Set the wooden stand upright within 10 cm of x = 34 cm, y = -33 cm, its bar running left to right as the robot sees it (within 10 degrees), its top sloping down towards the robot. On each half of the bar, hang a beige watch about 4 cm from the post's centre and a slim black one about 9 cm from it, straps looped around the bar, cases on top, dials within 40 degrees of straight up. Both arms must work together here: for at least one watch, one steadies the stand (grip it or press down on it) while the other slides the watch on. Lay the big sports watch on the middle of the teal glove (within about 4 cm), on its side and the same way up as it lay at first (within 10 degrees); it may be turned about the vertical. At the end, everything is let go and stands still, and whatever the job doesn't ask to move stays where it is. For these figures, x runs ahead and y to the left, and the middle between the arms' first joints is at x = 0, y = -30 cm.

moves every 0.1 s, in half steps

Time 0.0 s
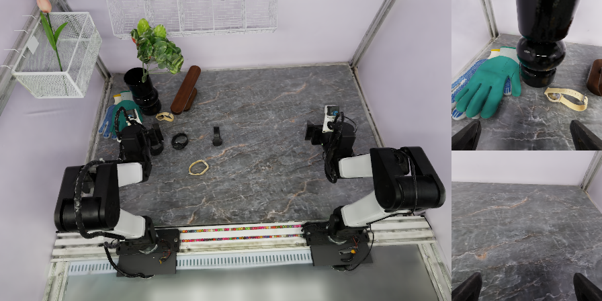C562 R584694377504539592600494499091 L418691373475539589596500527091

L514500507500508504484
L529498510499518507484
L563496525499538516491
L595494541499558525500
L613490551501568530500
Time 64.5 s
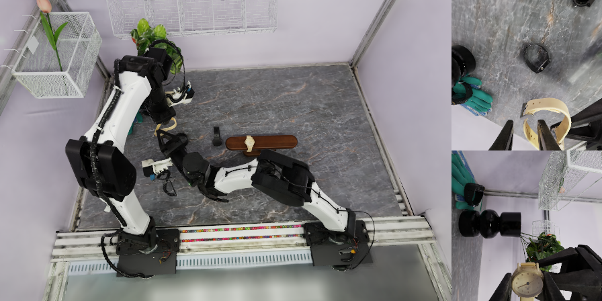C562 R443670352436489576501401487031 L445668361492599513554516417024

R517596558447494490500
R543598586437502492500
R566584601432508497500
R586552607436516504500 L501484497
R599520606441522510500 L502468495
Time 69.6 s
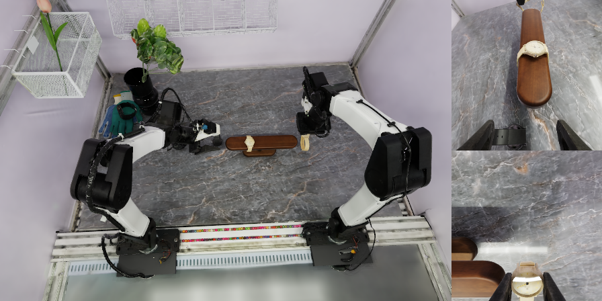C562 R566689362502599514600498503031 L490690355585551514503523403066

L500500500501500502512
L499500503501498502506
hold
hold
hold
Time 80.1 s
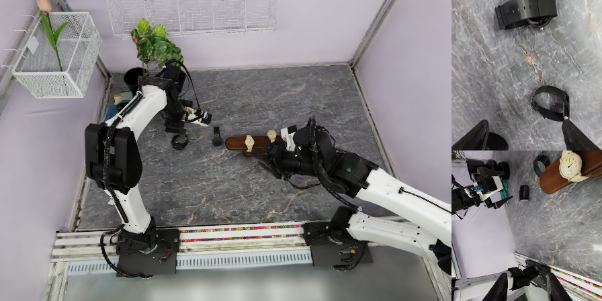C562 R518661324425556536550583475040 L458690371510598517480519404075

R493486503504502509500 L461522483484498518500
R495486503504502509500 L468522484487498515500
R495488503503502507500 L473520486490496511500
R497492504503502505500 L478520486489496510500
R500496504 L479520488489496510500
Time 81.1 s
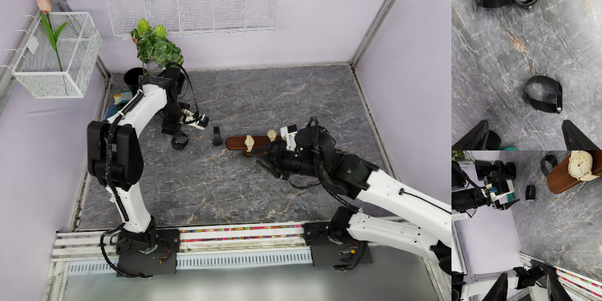C562 R517659325423552537546585476040 L453692369503599512479512403075

hold
hold
hold
L500510504502496499464
L497522508502492499464
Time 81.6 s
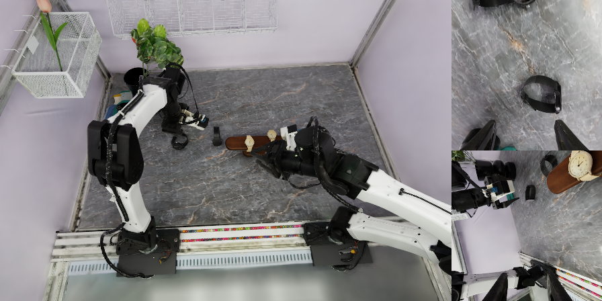C562 R517659325423552537546585476040 L453693369502599511479512403049

L492542511502488499481
L488564512499484498500
L491578513499486498500
L496578515502488499500
L502566514504492498500
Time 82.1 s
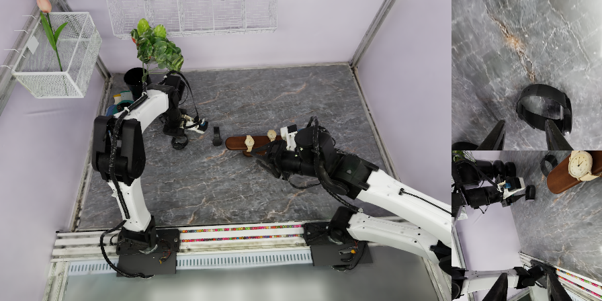C562 R517659325423552537546585476040 L451704370502600509485509402040

L503554516505494497500
L505542515505496497500
L503538512505496497500
L502530508
L502524504
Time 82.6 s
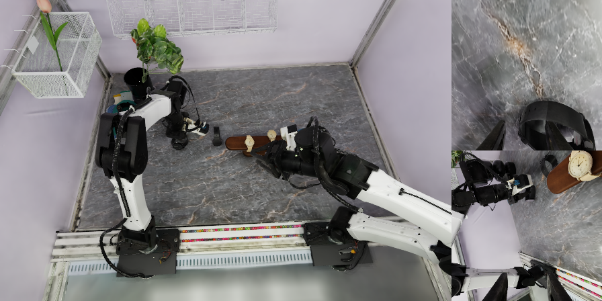C562 R517659325423552537546585476040 L452710372502599511486512402040

L501518502
L500516500
L501514497
L500514496
L500514496
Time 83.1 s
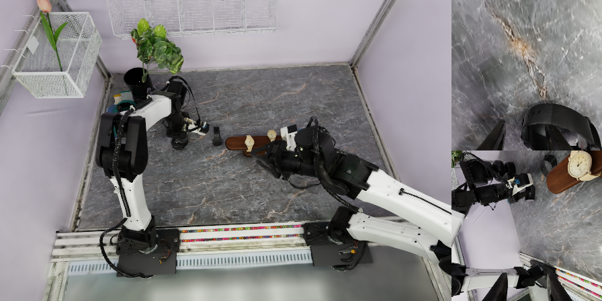C562 R517659325423552537547585476040 L452711373502599512486513402040

L500512496
L501508497
hold
hold
hold
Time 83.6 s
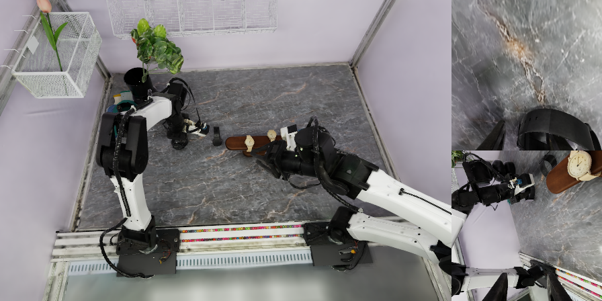C562 R517659325423552537547585476040 L452712372502599512488512402040

hold
hold
R491504500504502503525 L502498499500502500461
R482508500506504504525 L500498500500502500461
R460518499514512511515 L500498500500502500483
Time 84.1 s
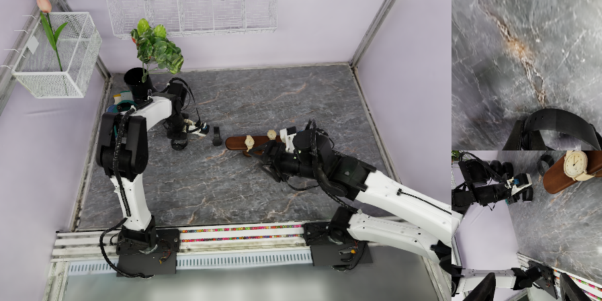C562 R517661324424553538548585476064 L452712372502599512488512402006

R440518500520518519500 L500498500500502500495
R429520505522528527500 L500488500500502500495
R427508515523536534500 L500478500500502500495
R433490517523542540500 L509452491497494499495
R439478516523544544500 L515428484496488497495
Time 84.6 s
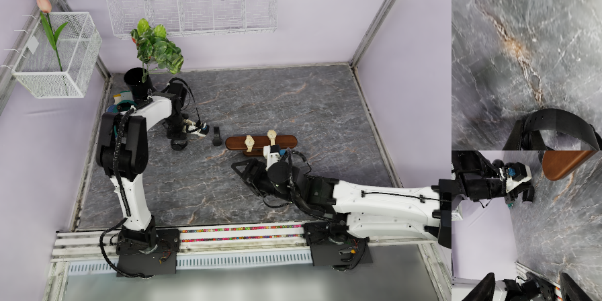C562 R503673319425544550541589483065 L451711371502599510489510401006

R451472514521542543500 L537408462491470495495
R461472512516540543500 L556398440488454493495
R475468512513536541500 L574394418484442490495
R481472507510532535500 L578396408480432490495
R490474507507524530500 L572402404477428489495
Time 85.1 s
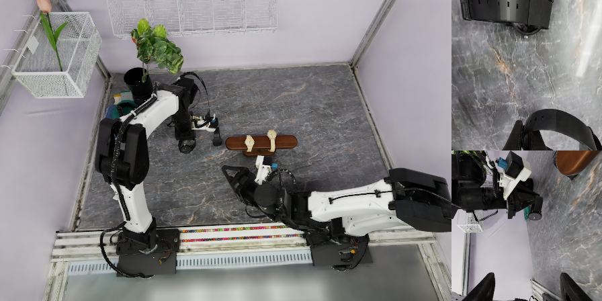C562 R496674318430527566525596487065 L462698360504600501516501401006

R494478507504518522500 L566406406475426490495
R499482507501514517500 L560412412476430491495
R500488504499510512500 L556416418479436492495
R498496501499506507500 L547426431481446493495
R496498500498504505500 L538434440484454494495
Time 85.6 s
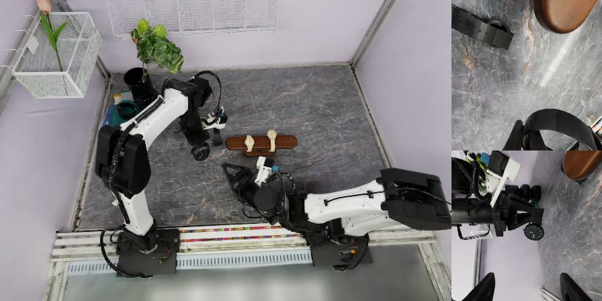C562 R496672319432521571517598487065 L473687347508599489550487414006

R495500498 L526444457488466494495
R495500498 L520450468494474496495
R496496500 L514456478498484496495
R498494501 L511460486503492496495
R497496499 L508464489505496496495
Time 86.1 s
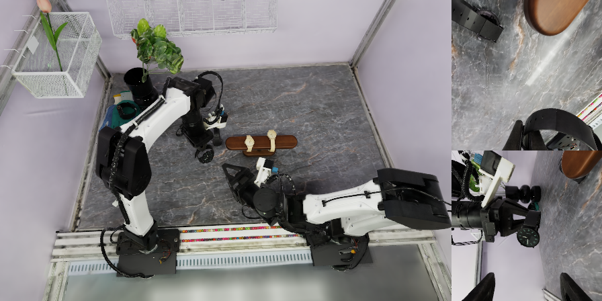C562 R496672319433521571516598486065 L476685343510598484561482423006

R497496499 L507464492506500495495
R497496499 L508464494506500495495
R498496501 L508466494506500495495
L508470494505500496495
R498498501 L505482496
